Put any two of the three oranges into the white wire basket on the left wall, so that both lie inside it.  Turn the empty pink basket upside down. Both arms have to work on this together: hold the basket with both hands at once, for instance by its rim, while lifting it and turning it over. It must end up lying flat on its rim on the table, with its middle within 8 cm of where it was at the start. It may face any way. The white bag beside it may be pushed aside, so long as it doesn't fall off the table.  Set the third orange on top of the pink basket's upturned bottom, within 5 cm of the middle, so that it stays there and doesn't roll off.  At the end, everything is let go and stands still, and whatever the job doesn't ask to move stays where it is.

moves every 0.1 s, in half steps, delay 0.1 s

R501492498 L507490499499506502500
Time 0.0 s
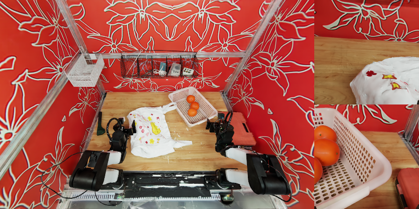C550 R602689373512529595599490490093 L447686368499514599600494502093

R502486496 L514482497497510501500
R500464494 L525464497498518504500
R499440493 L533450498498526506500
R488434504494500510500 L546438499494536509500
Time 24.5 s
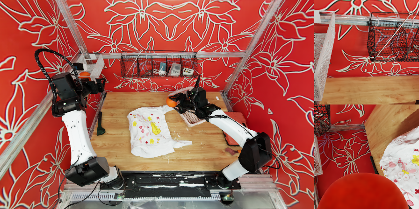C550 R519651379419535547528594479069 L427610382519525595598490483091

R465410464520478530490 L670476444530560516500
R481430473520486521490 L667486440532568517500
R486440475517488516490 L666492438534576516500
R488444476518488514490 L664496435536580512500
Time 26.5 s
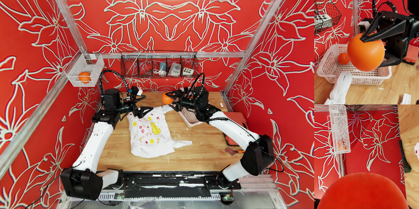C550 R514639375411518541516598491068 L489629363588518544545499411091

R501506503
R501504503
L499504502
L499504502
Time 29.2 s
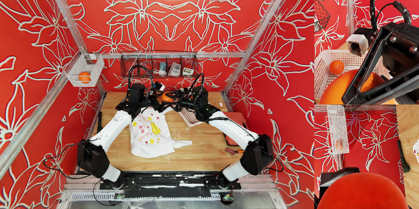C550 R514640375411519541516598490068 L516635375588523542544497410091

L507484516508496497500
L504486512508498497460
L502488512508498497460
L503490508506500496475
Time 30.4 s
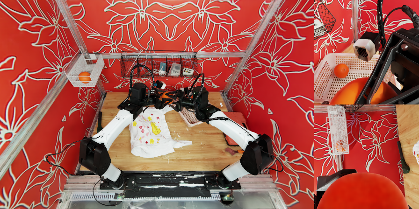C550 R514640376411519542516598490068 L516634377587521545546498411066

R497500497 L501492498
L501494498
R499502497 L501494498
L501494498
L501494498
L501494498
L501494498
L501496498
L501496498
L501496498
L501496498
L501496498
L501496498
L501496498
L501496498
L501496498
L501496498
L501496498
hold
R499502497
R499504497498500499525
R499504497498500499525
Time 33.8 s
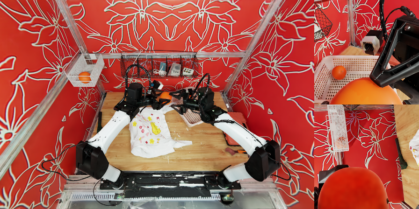C550 R525639371413521544518598488092 L508627374587517546546501411066

R598602589483564456500 L343448495491440505490
R592632615479574446500 L341464513483428506490
R590640634481580434500 L338470532477418504490
R596630642486582428500 L330470535476412501490
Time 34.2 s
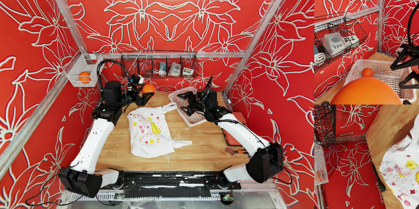C550 R538658383437548561534588467092 L484611372571513570569506428066

R598606637494576424500 L325468533477408499490
R593592626497568423500 L322464529477406497490
R590582614498560424496 L316468527478406495490
R587576604498556426500 L313478530479408494490
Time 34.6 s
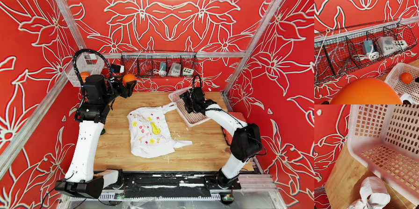C550 R548676403481569570551567447091 L460596375537510592593506463066

R584570590499550428500 L307506540473414493490
R580564584498544430500 L304528548469418492490
R573554570498538436500 L303538545467426491490
R566546561500532442500 L309540541470432490490
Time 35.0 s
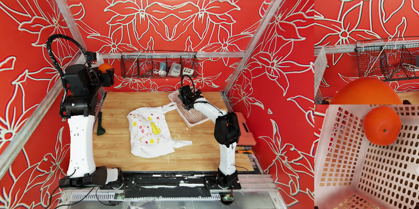C550 R557689417518573566559546434089 L432589381499513599600503501066

R559534546501528451500 L333538529471440491490
R552526536500524457500 L355538523474448489490
R540510525504518469500 L391540514476460490490
R532500513504512480500 L415544507478468491490
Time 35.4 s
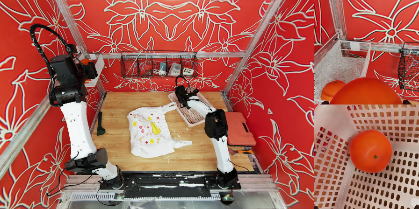C550 R562696423537569562561532428089 L409587387475517595597502525066

R526494506505510487500 L444548499480476490490
R519492508507508492500 L462548498482482491490
R516492509507508492500 L471544497484486491490
R515492510509508495500 L473542498486486492490
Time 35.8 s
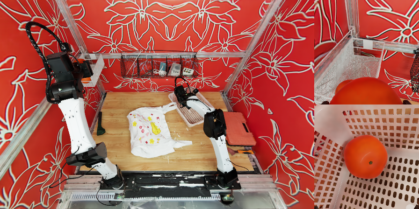C550 R563695422540568561562529427089 L406588387471520594596502529066

R513494510508506497500 L473540498486488492490
R507498509505504498500 L472538500486488492490
R503500508 L477536499487490495490
R500502504 L486528503491492496490
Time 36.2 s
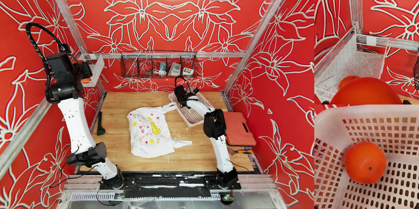C550 R564694423543565562561529426089 L403591386468524591594501533066

R501502503 L494516500494496498490
R499500502 L497508501
L501506503
L501504503
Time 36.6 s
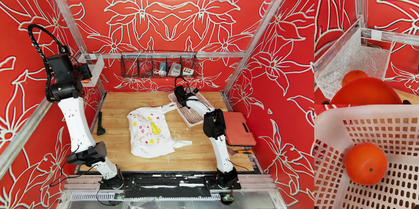C550 R564695423543565562561530427089 L402592386466527590594501535066

hold
hold
hold
hold
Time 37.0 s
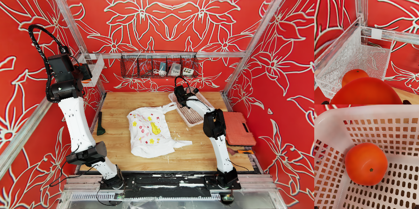C550 R564695423543565562561530427089 L402593386466528590594501535066

L502496501
L502496501
hold
L502496501
hold
L502496501
L502496501
L503496499
L503494499
L503494499
R503510508 L499496508504502502490
R510520517 L495502517506504502490
R522540537 L489508539510506502490
R535556551 L483518558512510503490
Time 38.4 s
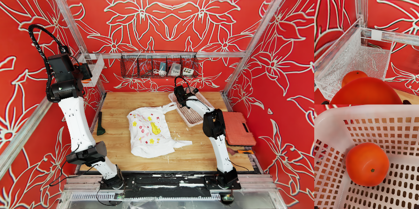C550 R565697425543565562561530426089 L402594388467526591594501534066

R544564563 L476518581517514505490
R544564567501498503500 L471518598521516506490
R534550561 L473516604520516508490
R524536553504494502500 L477512601519516508490
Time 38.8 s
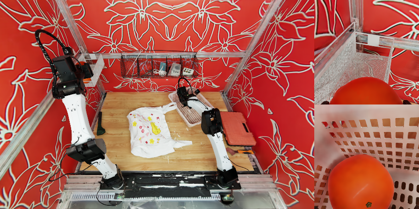C550 R573709435545566560559529425089 L398599401472521594596500529066

R511520537504494502500 L482502588517514507490
R504510527504494502500 L484490576517514507490
R500502517 L487478564519512508490
R500498511 L489480558517512507490
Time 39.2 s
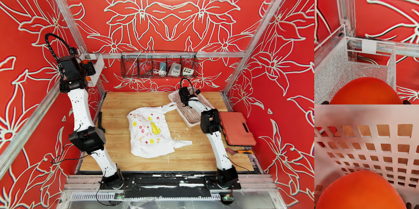C550 R575712439543566562560530426089 L395604416477517596597499523066

R501498507500496500466 L491490550513510505490
R501498507500498500466 L490504546507510505490
R501500507500498500483 L492516531499506502490
R503502503500498500486 L494522519493504501490
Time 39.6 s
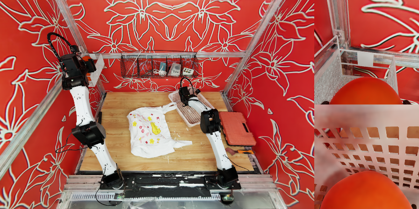C550 R574712440543565563560531426070 L393604424481512597598499520066

R504504500498498499487 L497522507489504500490
R504504500498500499487 L499522502489504500490
L500520500491502501490
L498522499492502499490
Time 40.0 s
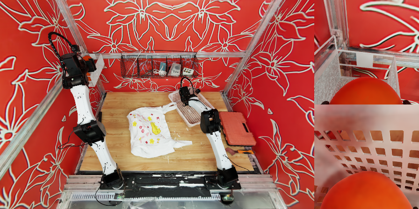C550 R575712440542566563560531427070 L393605425481515597598500519066

L497518501494502500490
L497518501
L497514501
L497514501
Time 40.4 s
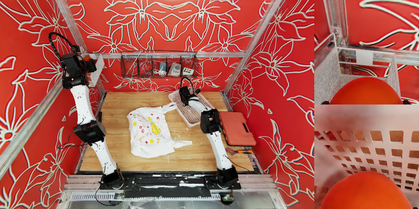C550 R575712440542566563560531427070 L393606425482515597598500519066

L497514501
L497512501
L497512501
L497510501
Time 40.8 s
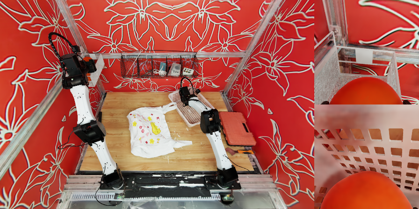C550 R575712440542566562560531426070 L393607425482517597598500518066

hold
L501494498
L501494498
R493478491502500501490 L501496498502500501517
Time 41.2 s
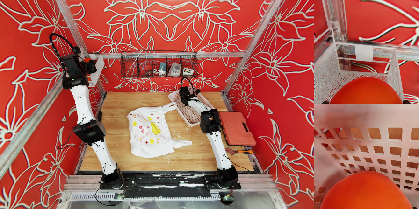C550 R575712440543566562561530426070 L393608425483518597598500518066

R485458483504500500490 L501496498500500500517
R471420465508500501490 L501496498500500500513
R460380449512500503490 L503496499
R443330434518500503490 L503488499504500502500
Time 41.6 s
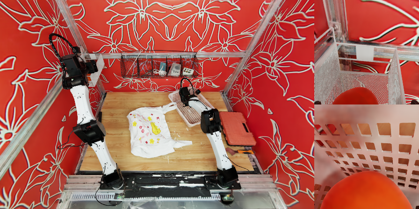C550 R574711436543567560560528425070 L393608425482518597598500518081

R429292430526500506490 L503480499507500503500
R428278423527502507490 L503464499513500505500
R437286416526504506490 L501448498520500508500
R455310404520506504490 L504426495530500512500
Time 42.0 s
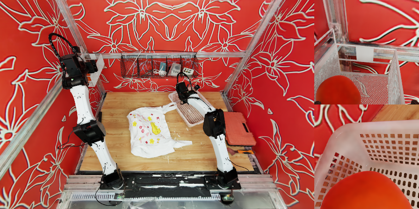C550 R562683427539562568561538431070 L393606425482516597598501518081

R467322394517508505490 L506408491535500514500
R504366383512510503490 L510412470532500513500
R537402377507510503490 L515410446528500511500
R570446369504512502490 L519420421519500508500
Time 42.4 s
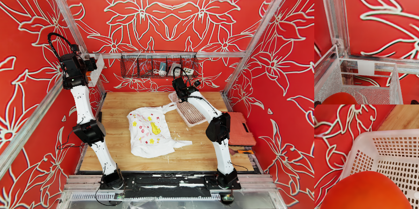C550 R557664411539559570560542432070 L393603425482507598598502518081

R582474371502512501490 L520418407517500507500
R586488373503512503490 L522426399514500503500
R587488376505512504490 L524440398510500502500
R590486373507514505490 L524452398504502500500
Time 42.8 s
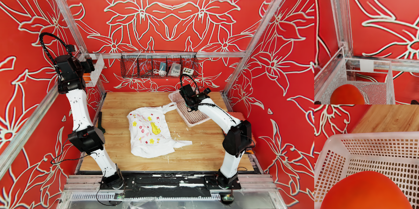C550 R571666390543563564557536426070 L395595411481505598598503519081

R591486371509514506490 L525462396503502499500
R593492367506512507490 L536474389498506495500
R595498366504512506490 L548486386494508493500
R591514366500512504490 L591498399491524494505
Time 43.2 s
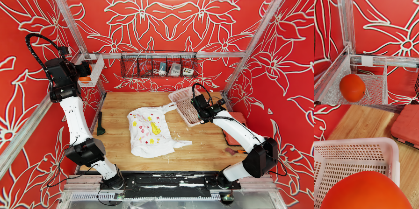C550 R586665369546564562551537423070 L399590394482505598598502518081

R586534369497510503490 L627510411491538496505
R572578380495506502490 L656532434486550497507
R562610394494504504490 L676548450485558500500
R537644424 L675572461478560506500
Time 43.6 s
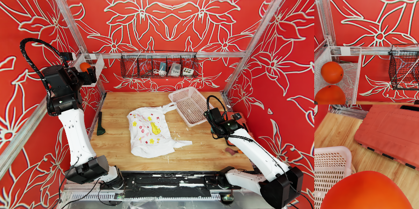C550 R600675348550566556546535418070 L419592382502509600600502498090

R518656456 L665592461475556514500
R501654481509496506490 L648610459471552523500
R495642496512496507490 L640620458470550531500
R490594513519496508490 L628626455470548537500
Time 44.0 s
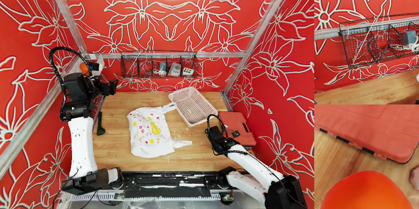C550 R605703337552569551546528416070 L444607377529524593594507468090

R487556523520496508490 L621630456473548541500
R484522528522496509490 L601620459477542540500
R488514523520498508490 L584608463481538537500
R491512511513498505490 L560578470487528532500
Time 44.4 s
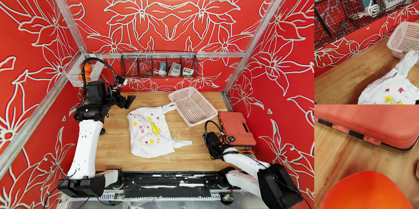C550 R604712339550567554546533417070 L464626372546543577580517443090

R493512506509498504490 L542558476492522525500
R495506502507498503490 L521538485495512517500
R496504498506498502490 L507526492495504511500
R497504497 L502516494498500506500
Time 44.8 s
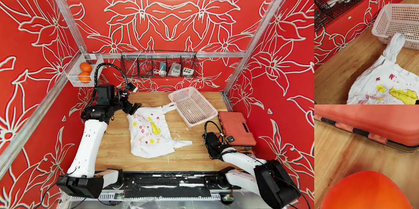C550 R604713341550567556545535418070 L469632369549549572572523435090

R500504496 L502514496
R500504496 L503512497
R500502496 L503508497
L502504496
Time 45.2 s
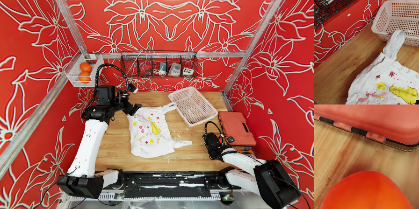C550 R604714340549566556545535418070 L469633369549551571572523435090

hold
hold
L502496496
L502494496
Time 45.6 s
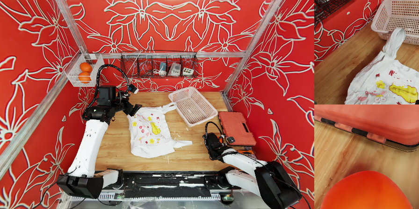C550 R604713340549566557545537419070 L469634369548551571572523435090

L501496498
hold
hold
hold
R498502499500500500520 L518510499500506511500
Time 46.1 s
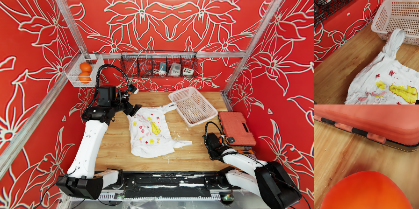C550 R604713340549566557545536419070 L469633368548551571572523435090

R496504498500500500520 L535518495501512520500
R496504498500500500514 L565536490502522538500
L582552490502530553500
R497496497 L601572489506540571491
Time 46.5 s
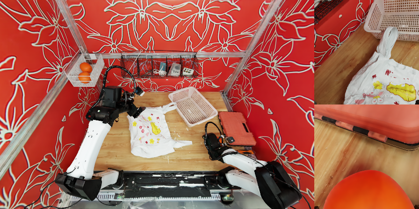C550 R603713340549566557546536419088 L480637365550556566559533427090

R495490491 L611578491511546584491
R491476485499504502500 L614578490518554594489
R490462483 L611574491524556596494
R486442477500506500500 L604572494529560598492
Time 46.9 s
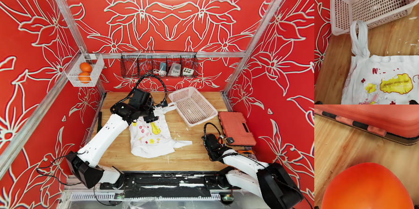C550 R601712339546567558547537420088 L504650361543572554514554417076

R486432471499506497500 L599572495530562596494
R486420464496508500500 L597570496533566595492
R490414461493512501500 L597568496533568593494
R498412488489512521490 L596570502533566589493
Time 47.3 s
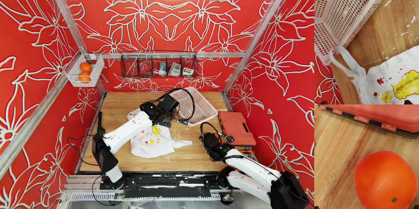C550 R595700337542568560546541421088 L525662358528581552459559431066

R503416514488510540490 L598574509533564584500
R507430542496498557484 L589582530527548567500
R489446558506478565489 L583588546522536552500
R470468574521458565484 L565582557514520534500
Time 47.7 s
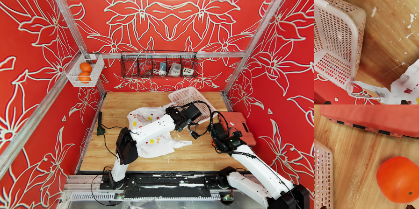C550 R598689341530577557527550418069 L543675358517581556423546456062

R456472592538448565490 L560570561510510519500
R449478600551442560488 L545546548507504509500
R448488596555442555492 L531532541505500504500
R450484586554446541491 L512518529
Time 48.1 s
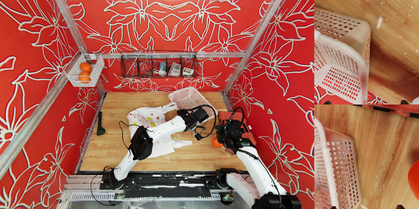C550 R597691352497571570519569430052 L552684364515581557417542462062

R455470579554452533495 L503514520
R464458563548462520500 L497514518
R475450552544470514500 L495516517
R483454536535480505500 L495516517
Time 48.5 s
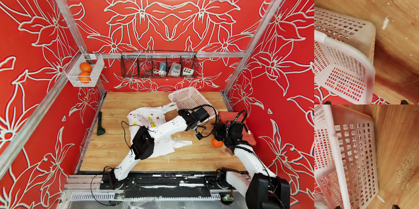C550 R593693360475558578517582445048 L553684365516580558418543463062

R490464524524486503500 L496516516
R492472514517490500500 L495516513
R495478511513492501500 L495512507
R496484509509494499500 L497504503
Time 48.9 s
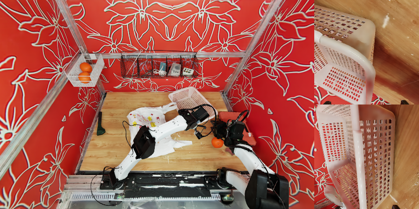C550 R592690363471552581518586452048 L553686367513580558418542462062

R497486507509496499500
R498488506506496500500
R500492504 L497500497
R501496503 L497500497
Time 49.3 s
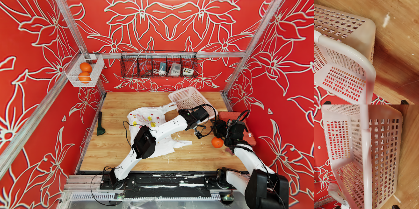C550 R592689364469549582519587455048 L553686367513580559418542462062

hold
hold
hold
hold
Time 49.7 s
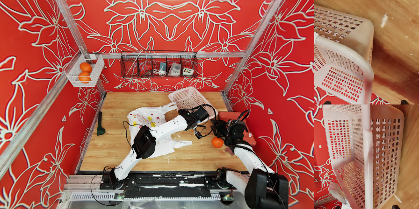C550 R592689364469549582519587455048 L553686367513580558417541462062

hold
R500502506 L501506507
R497504512 L503514514
R495508524 L507532531
R493508534501502498500 L510548545
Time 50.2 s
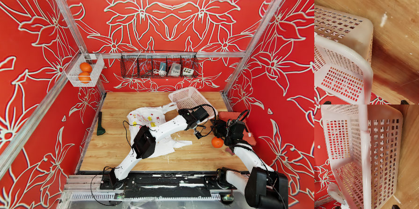C550 R592691365469550581519587454048 L552687368512580558417541462062

R490510546 L516560552
R491506555505504498500 L519562549
R495500561508506497500 L523544535500504496500
R495498561510508497500 L525528523501506492500
